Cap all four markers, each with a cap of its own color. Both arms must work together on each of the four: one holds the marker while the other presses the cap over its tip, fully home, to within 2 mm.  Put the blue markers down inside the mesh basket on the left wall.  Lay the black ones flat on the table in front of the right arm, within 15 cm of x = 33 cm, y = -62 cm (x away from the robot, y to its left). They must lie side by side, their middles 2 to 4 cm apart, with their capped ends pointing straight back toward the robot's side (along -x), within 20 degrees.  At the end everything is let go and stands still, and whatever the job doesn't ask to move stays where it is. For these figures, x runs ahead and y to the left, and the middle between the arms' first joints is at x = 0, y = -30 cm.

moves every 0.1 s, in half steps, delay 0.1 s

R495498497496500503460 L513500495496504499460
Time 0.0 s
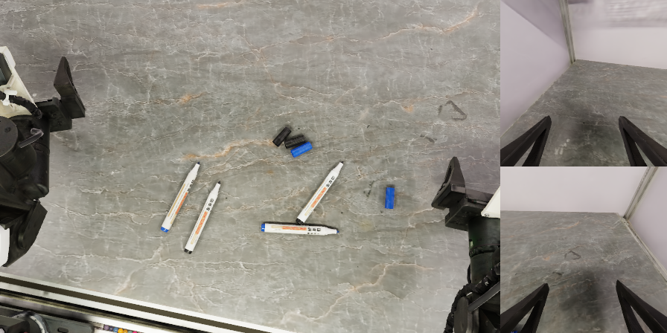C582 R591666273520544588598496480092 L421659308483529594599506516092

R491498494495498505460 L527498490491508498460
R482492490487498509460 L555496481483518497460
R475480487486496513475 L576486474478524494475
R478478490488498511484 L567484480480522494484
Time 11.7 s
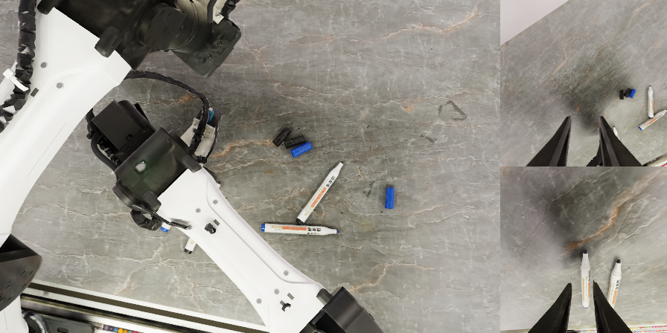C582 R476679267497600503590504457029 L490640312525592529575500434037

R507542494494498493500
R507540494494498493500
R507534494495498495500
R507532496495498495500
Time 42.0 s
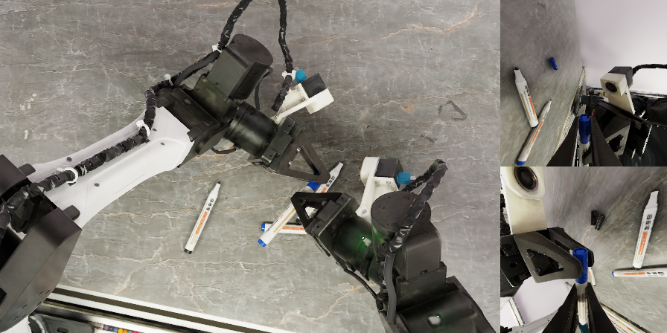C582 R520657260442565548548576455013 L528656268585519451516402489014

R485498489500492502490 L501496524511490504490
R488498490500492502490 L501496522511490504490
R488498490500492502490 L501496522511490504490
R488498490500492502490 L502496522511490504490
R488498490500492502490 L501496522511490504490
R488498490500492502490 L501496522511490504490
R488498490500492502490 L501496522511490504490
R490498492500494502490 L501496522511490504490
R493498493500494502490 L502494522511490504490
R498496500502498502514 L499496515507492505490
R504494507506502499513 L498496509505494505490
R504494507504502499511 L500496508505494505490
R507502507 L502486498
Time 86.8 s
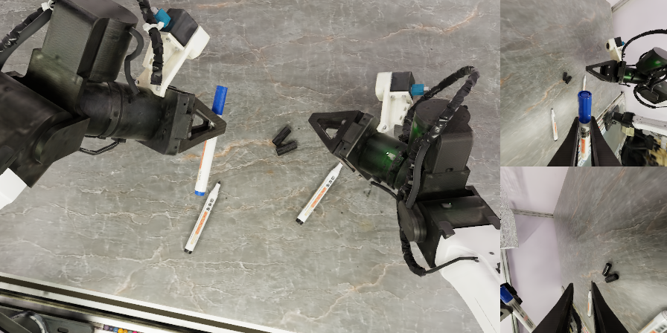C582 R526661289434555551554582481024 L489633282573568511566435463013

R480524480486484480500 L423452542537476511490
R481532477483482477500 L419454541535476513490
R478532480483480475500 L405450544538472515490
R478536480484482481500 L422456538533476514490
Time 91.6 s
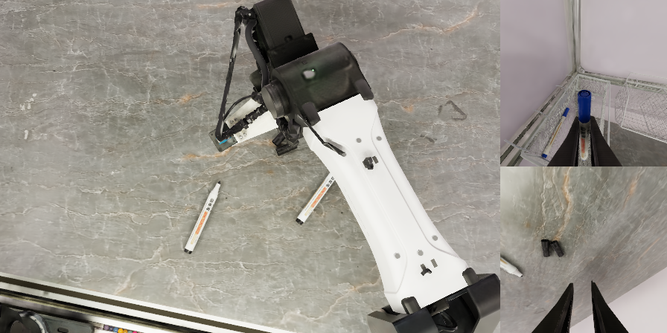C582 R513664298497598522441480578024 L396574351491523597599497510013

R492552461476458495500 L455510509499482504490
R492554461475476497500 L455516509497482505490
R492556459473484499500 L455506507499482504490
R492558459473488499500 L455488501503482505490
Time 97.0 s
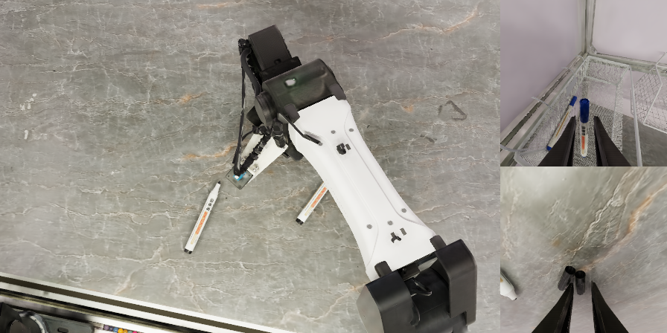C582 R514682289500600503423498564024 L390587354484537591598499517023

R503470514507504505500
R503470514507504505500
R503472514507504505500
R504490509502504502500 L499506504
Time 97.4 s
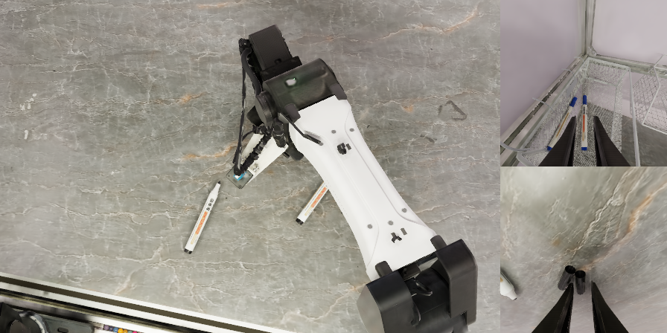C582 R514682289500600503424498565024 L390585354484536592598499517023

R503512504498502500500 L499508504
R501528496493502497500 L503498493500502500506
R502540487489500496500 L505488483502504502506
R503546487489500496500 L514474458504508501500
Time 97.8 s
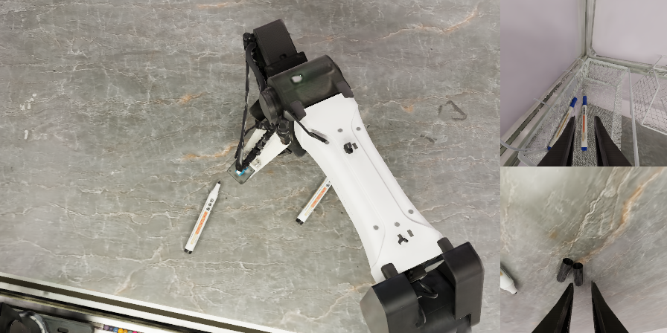C582 R515680291499600505425496566024 L390585354484536592598500517026

R505554485487500495500 L523460434506510501500
R505558483485500495500 L524442430513512502500
R504562481484500493500 L536438425513512502500
R504560481484500493500 L544454426509512502500
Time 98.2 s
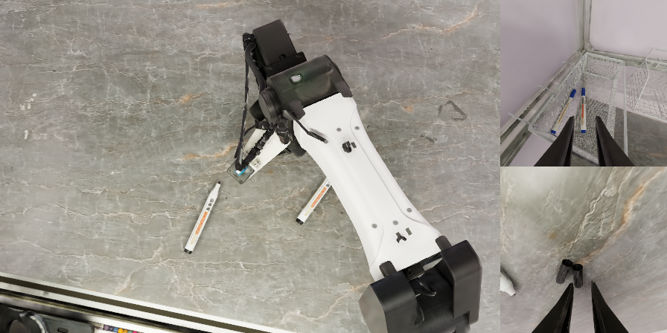C582 R515682291499600504425497566024 L392583345487538592599499515028

R506556480485500495500 L552482424500512500500
R505550483487500495500 L542496446498510500500
R504552481487500495500 L548502447496510499500
R506556480485500495500 L553512440491512498500
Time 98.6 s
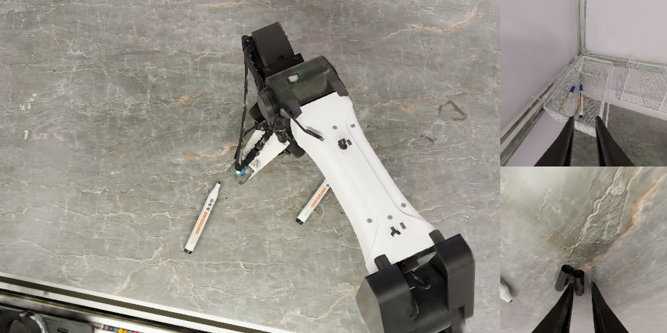C582 R515684290500600503425498566024 L396578334488535593599499513028

R506558478484500493500 L560520426485512499500
R506556478485500495500 L550514437487510498500
R506552480487500495489 L552516434487510498500
R506554478487498495489 L553530432485510497500
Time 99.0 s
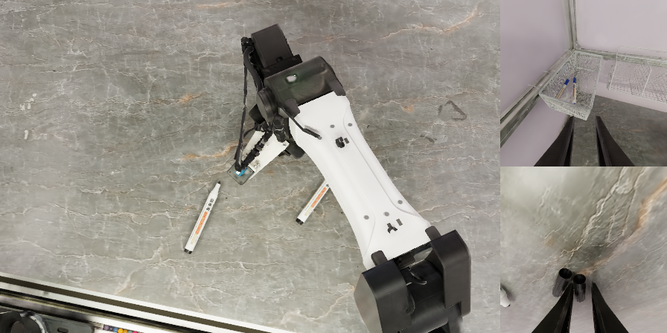C582 R515685290501600501425500566020 L404576324493538592600499508028

R506556478487498495493 L558546425481510496500
R506556480487498495500 L544536444483506497500
R506558478485500495486 L543544452483508495500
R506558478485498495486 L548560457480510494500
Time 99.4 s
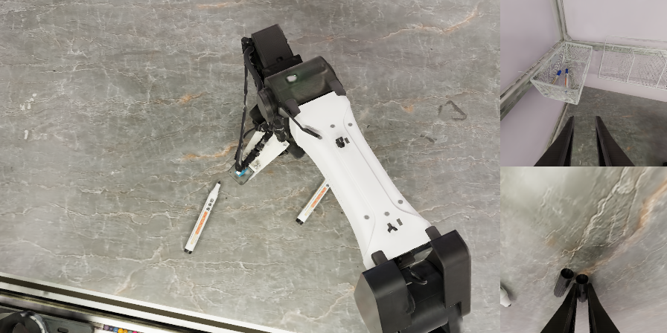C582 R515685290501600501425500566014 L411579316498543590600499503028

R506560478485498495488 L560580453476512491500
R506560478485498495488 L547564462480510492500
R506556478487500495488 L545560462482510491500
R504552481487500495490 L549562461480510490500
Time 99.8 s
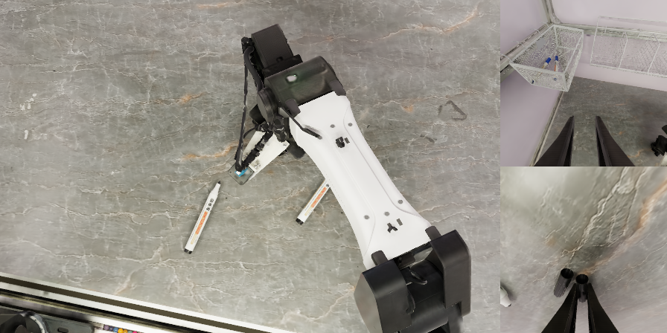C582 R515685290501600501425500566013 L418586310503550586600496498028

R504548481487500495490 L563578457475514489500
R504546481489498496490 L552564465480512490500
R503536483491498496490 L552568463478512490500
R503526487493498497490 L555570460478514490500
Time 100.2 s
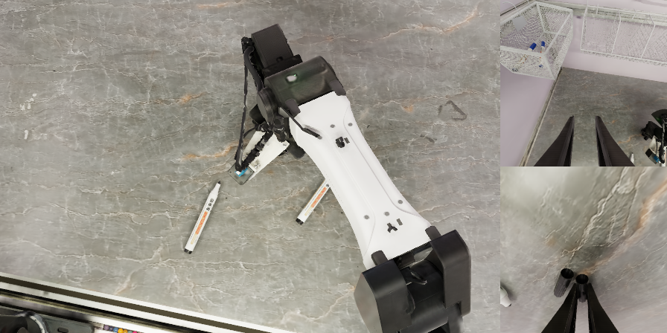C582 R515685290501600501425500566013 L425594305509557582600493494028

R502516489496498499490 L566580452476516491500
R502514489 L553568459478514492500
R500500492498498500490 L551566459478512492500
R499484494502500502490 L553568459478512492500
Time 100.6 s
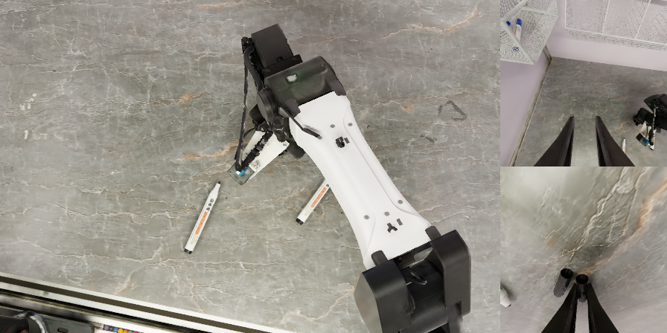C582 R515685290501600501425500566013 L432602301516564576599490488028

R498470498505500503490 L563580450474514493500
R498472498 L550568457476512495500
R498470498505500503490 L548566457477510497500
R499472496505500505490 L548570455475510497500
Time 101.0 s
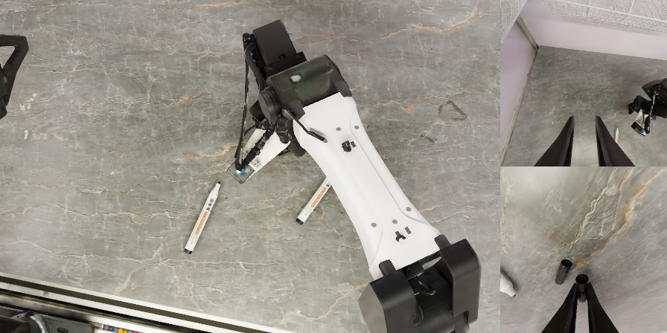C582 R515680291499600505425496566013 L441610296522570568598486483028

R499466496507500505490 L559584447473512497500
R501472496505500505490 L542572455475508499500
R505476495506502507490 L540570455476506501500
R510484490506502509490 L542568455478506501500
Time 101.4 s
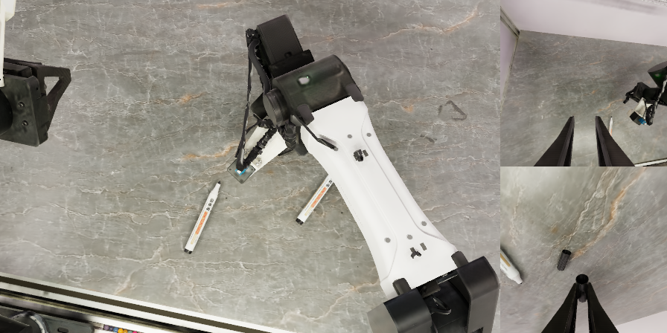C582 R515674291497599510425491566013 L448618291527575560596484478028

R513486485504504509490 L551582449474510503500
R507486493506502509490 L538574455476506503500
R507484493509504513490 L537570460478506504500
R513490485509504514490 L541576459476506505500
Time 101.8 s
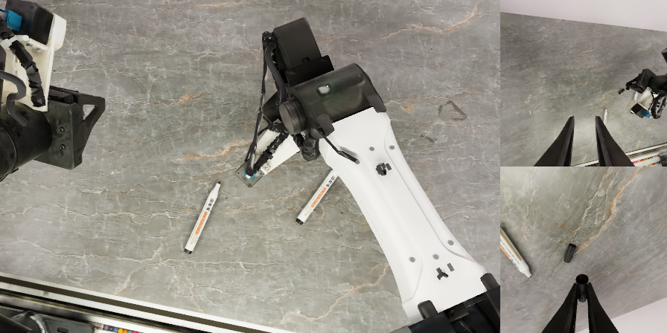C582 R518670290494599513427486567013 L456625285530580552595481474028

R520490480508506517490 L550590453473508508500
R513490491509504514490 L539580463475506507500
R511488496511504516490 L537580464477504509500
R510492490512504518490 L539580463477504509500
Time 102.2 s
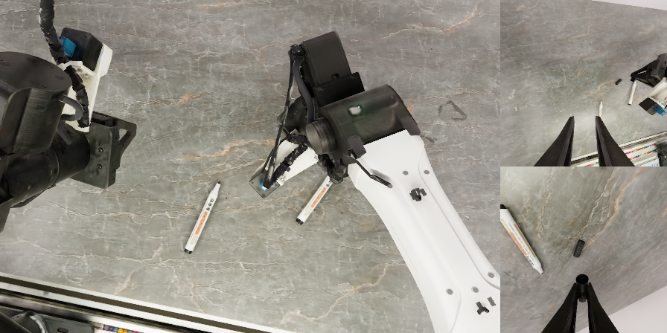C582 R522667287489598517430480569013 L463633280531585543594480471028

R517494482510504518490 L548588453476506511500
R512492489509504516490 L535578462478504511500
R511488494512504518490 L533578461480504512500
R510490490514504518490 L534580458480504512500
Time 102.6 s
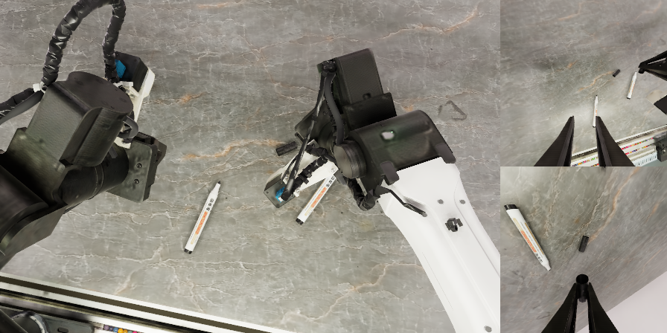C582 R526663284482596523434471570013 L472642275531589534593481468028

R517492482512504518490 L543590452477506515500
R510492490511502516490 L530580459478504515500
R509488494513502516490 L528580459479504517500
R511490492514502518490 L530578455481504516500
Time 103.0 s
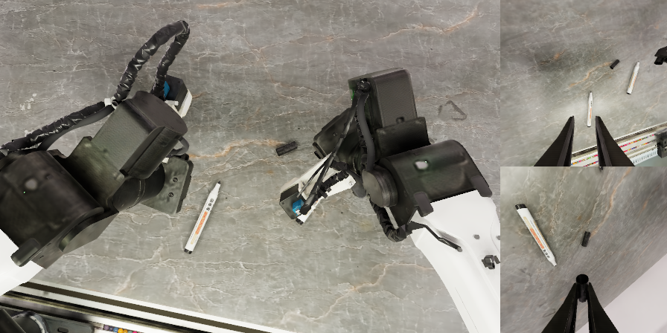C582 R530661281478593529438464570013 L479650270529592527592482465028

R515492485514502518490 L536586448479506519500
R510492490513500516490 L526574456481504516500
R505492497513500514490 L517568462483502518500
R502496498511498512490 L512560467487500517500
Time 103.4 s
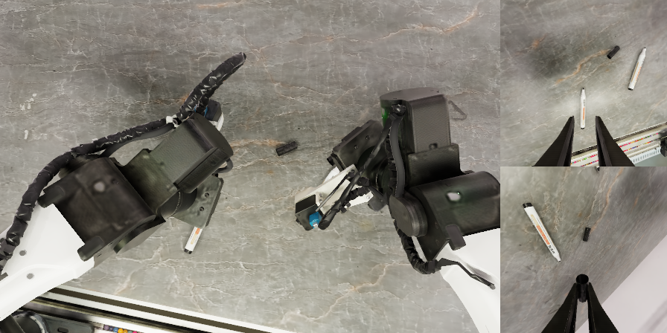C582 R534657278473589536443455569013 L486660265524595518591484462028

R503500495508498511490 L512558467487502517500
R503502495508498511490 L510552469489502515500
R500502498508496509490 L505542474490502512500
R498504498508496509490 L504534479490500512500
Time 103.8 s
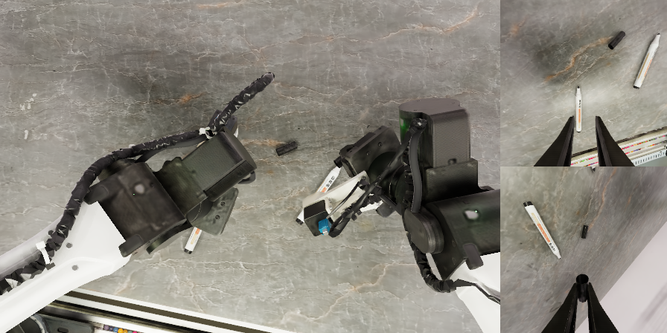C582 R536656276470587539446451568013 L489666262520597514591486461028

R494506501506496507490 L500528482492500512500
R496506499505496505490 L496528482492500512500
R496506501505496505490 L490530480490500512500
R498506498505496505490 L490534480491500514500
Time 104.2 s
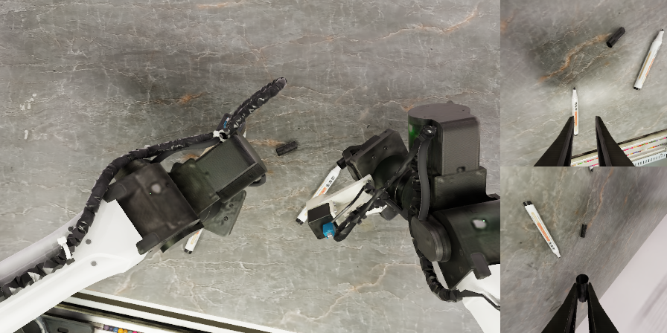C582 R537655276469586541447449567013 L491668261519597513591487461028

R500506498506496507490 L489536478491500514500
R498508498505496505490 L489532478491500514500
R494508499503496505490 L488524480492500512500
R490510502503496504490 L486520482494500511500
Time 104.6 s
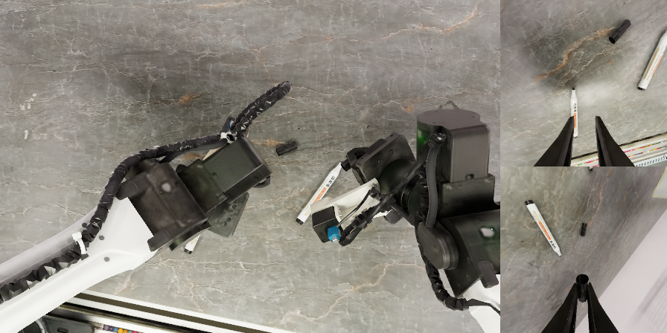C582 R538654275468585542448447567013 L491671261517598511591488461028

R490510502503496504490 L487518484494500509500
R490510502503496504490 L487518484494500509500
R492512502501496504490 L486518482494500509500
R492510502 L487516484494500509500
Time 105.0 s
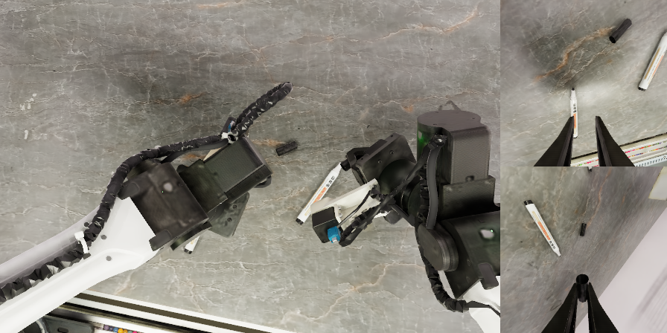C582 R538655275467584543448446566013 L491671261517598511591488461028

R495506503 L485514485496500509500
R496506503 L485510489495500507500
R498508500 L488506492497500505500
R500508498 L491506496
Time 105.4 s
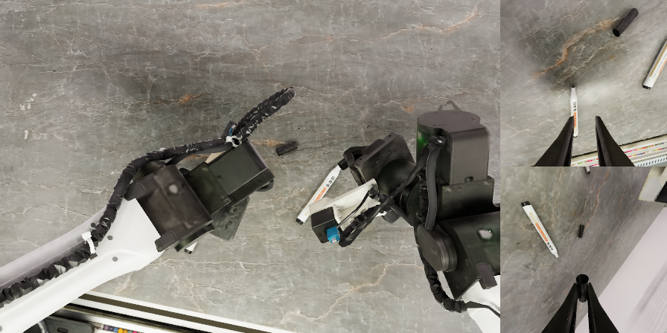C582 R537654276466583543448445565013 L491672259515599509592490461028

R500508498 L493506497
R502508498 L495504497
R500508500 L495504497
R500506500 L496504499
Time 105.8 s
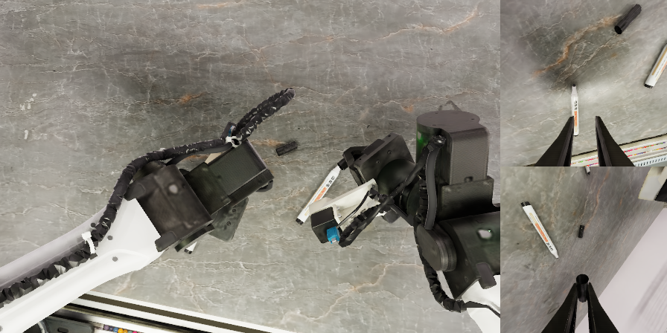C582 R537655276465583543448445565013 L490672259514599509592491461028

R500504500 L496504499
R502500500
hold
hold
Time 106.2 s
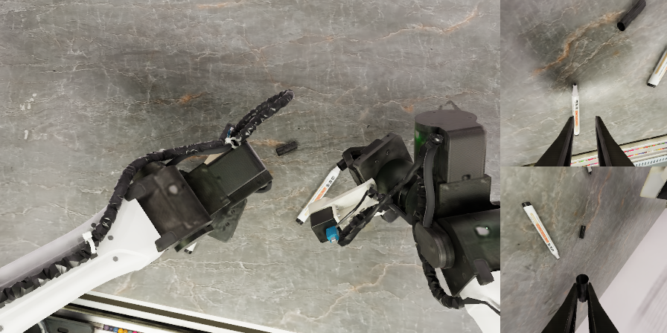C582 R537656276466584542448445565014 L490673259513599508592491461028

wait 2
L487526498497502507500
L473552495493502514500
L475550497492502512500
L484530501495502507500
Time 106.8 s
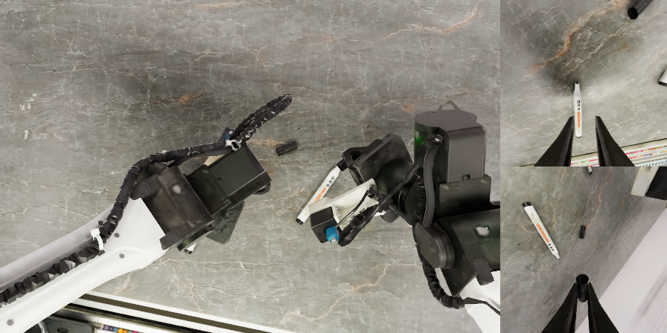C582 R537656275466584542448445565014 L487677257509599505592494461028

L498504509
L509492513505500495500
L513488514505500495500
L506508511500500500500
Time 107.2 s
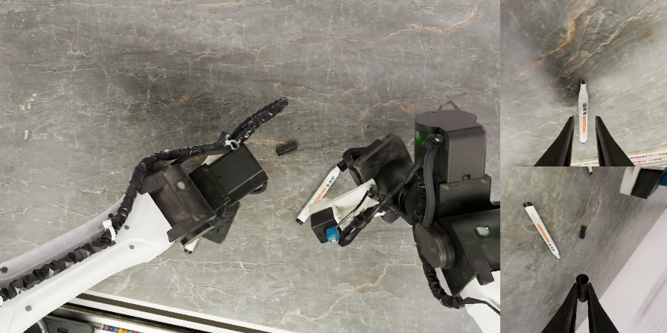C582 R537656275466584542448446566014 L486680257506600503592496460028

L501528506495500507500
L499532504495500507500
L499528504495500507500
L504514507
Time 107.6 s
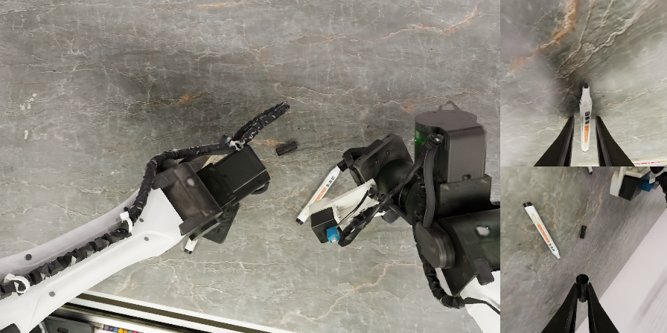C582 R537656275466584542448446566014 L484685256502600500592499460028

L504512507498500502500
L501518506499500504500
L499524504497500507500
L498528502495500507492
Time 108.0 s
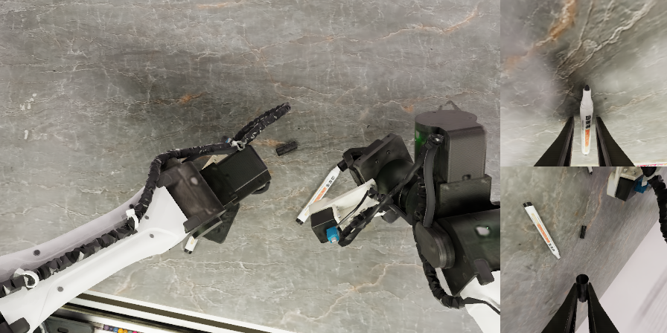C582 R537656275466584542448446566014 L484686256500600499592499460028

L496532503495500507492
L495530503497500507488
L491530504499500506492
L491528504499500506483
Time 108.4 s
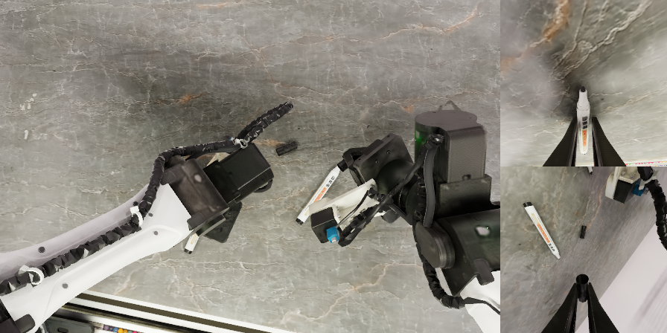C582 R537656275466584542448446566014 L485686256501600497592498460016

L491526504501500506486
L495512507502498502488
L498498509506498499488
L505468515512498489488
L512442520517498482490
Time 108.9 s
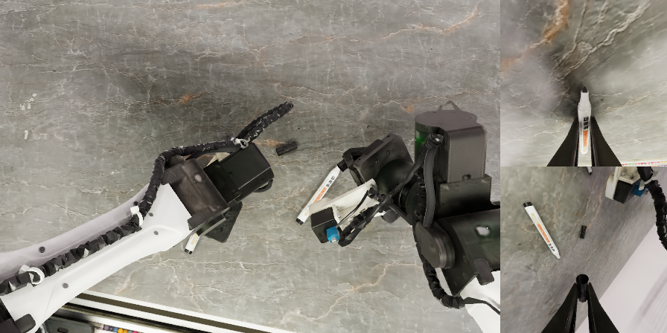C582 R537656275466584542448446566014 L485686256501600498592498460013

L515434522518498480490
L521422522512502477490
L520422520503506477490
L519432512485514478490
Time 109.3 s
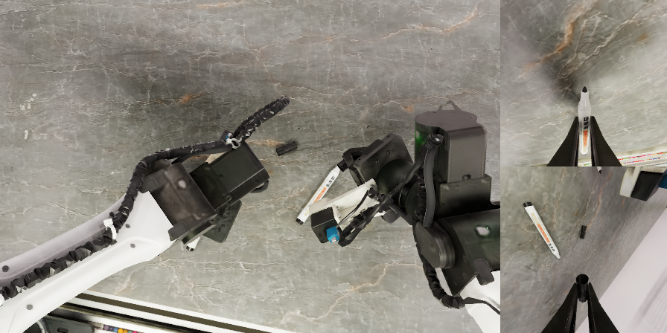C582 R537656275466584542448446566014 L486679257508600503591494460013

L524436507473520477490
R492498502502498500490 L526440499466526472490
R486498503 L522454487458528474490
R471498506502494500490 L518466476454530473490
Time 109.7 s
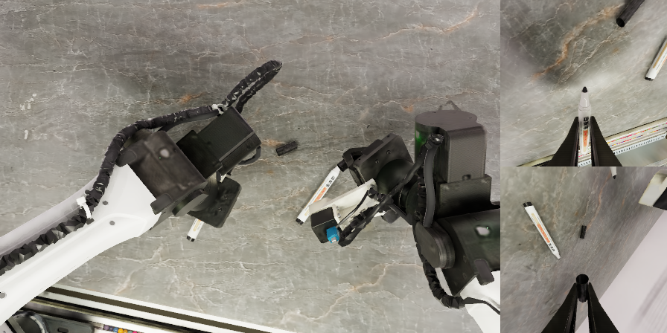C582 R537656275466584542448446566014 L489671261518598490586479454013

R459498510502490500490 L517466472451530469490
R439500512500486500490 L519460474454526463490
R427508513498484498490 L523454475455524460490
R420514510496482499490 L525452474456520456490
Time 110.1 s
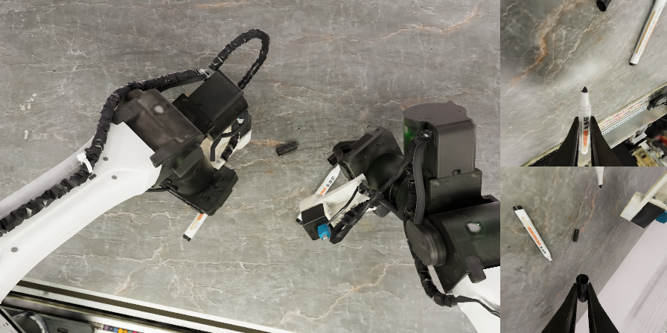C582 R532653278463583543445444561014 L489669260526592470579462452013

R422514508496484499490 L526450476457518452490
R429516504495486497490 L526448476459514447490
R434516499495488497490 L526446478460510445490
R445520491493492497490 L529444482464506442490
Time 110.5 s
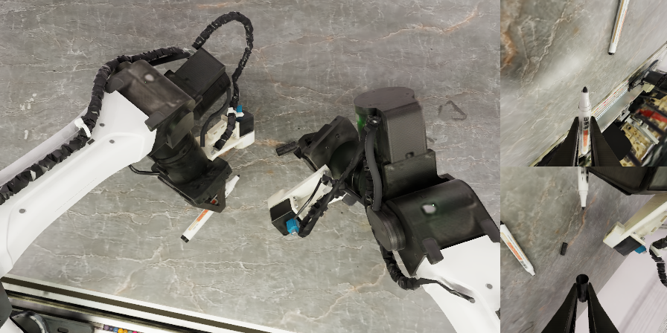C582 R520653280459582539439443555014 L491666258539579452567440456013

R454522485493496497490 L529442484466502442490
R471522488493500497490 L526448488474500452490
R477522488495502497490 L526450488476498452490
R481524488495504497490 L524450487475494448490
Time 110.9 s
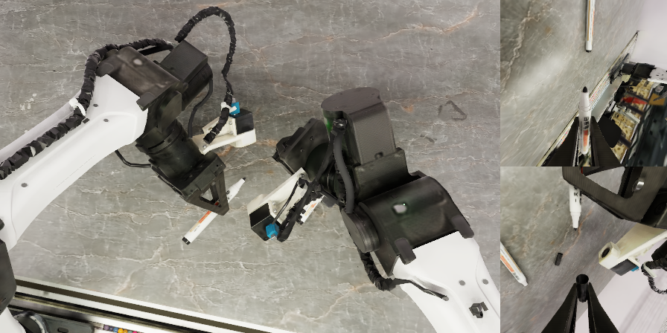C582 R514653278457583537437444553014 L492662257552563443552423463013

R481524488 L526454488475492450490
R483524489 L527462492477490456490
R490524490 L530464498482490461490
R494524493 L533470501485492468490
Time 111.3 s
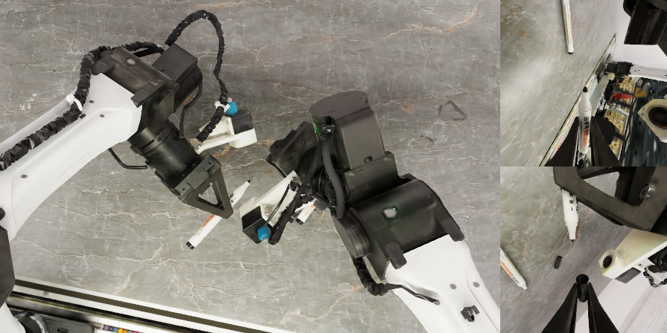C582 R511653277458583537437444554014 L494659256563548439539413471013

R494524493 L532476506489494476490
R494524491 L528480507490494480490
R494524491 L524478505492494483490
R496524493 L520474506493494485490
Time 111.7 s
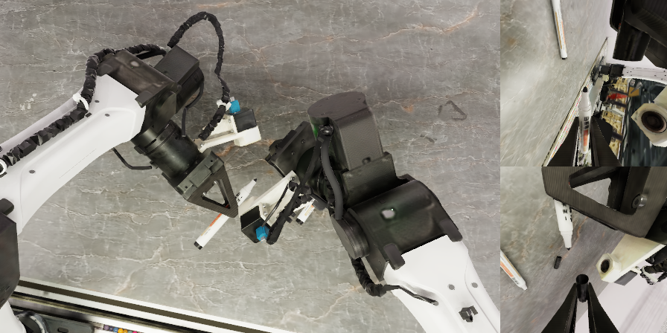C582 R511654277458583537437444554014 L497659256567543440534410473013

R499518496 L517474503493496487490
R500512500 L515474501491496487490
R500506500 L515474501491496487490
L512478500494498489490
